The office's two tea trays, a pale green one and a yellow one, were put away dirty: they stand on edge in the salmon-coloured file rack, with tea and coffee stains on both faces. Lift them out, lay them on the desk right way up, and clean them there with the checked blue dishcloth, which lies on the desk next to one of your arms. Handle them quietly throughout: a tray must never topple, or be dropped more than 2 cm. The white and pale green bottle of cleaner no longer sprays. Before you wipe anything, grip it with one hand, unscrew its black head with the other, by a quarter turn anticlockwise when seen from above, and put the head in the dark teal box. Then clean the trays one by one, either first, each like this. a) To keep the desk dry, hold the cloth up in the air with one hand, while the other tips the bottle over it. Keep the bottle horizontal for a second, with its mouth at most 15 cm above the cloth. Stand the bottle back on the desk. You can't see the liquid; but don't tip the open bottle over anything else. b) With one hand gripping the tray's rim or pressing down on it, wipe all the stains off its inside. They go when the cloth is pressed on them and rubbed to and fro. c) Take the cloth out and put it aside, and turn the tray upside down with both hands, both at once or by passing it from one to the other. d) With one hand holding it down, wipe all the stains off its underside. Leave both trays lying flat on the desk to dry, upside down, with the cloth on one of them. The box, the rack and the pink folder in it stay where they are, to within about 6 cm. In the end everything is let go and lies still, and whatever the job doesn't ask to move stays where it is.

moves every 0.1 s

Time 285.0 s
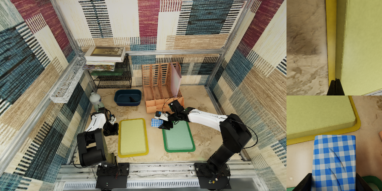C548 R525698359433574509513500599059 L447707343529596501595471511007

R541504495500502499490 L484459497501502501540
R541505494499502499490 L483461497501502501540
R543507492499503498490 L483465496501502501540
R543507492498503498490 L485469495500502501540
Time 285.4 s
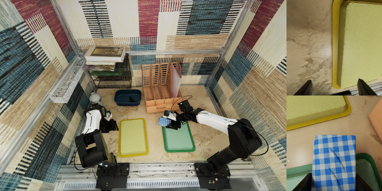C548 R539698360434573514520499598059 L442697345529596503595471511073

R540507492498503498490 L487474494500502501526
R539511494499503499490 L492481494499502501510
R540516493499503499490 L496489494
R527514492 L498493495
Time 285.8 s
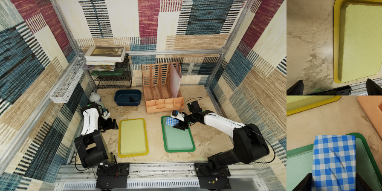C548 R551700361435573519527499596059 L440693344529596503595471510091

R517518494499500499490 L497494497
R509522495500499500490 L497494498
R506528493499499500490 L496494498
R504531495498499499490 L496495499
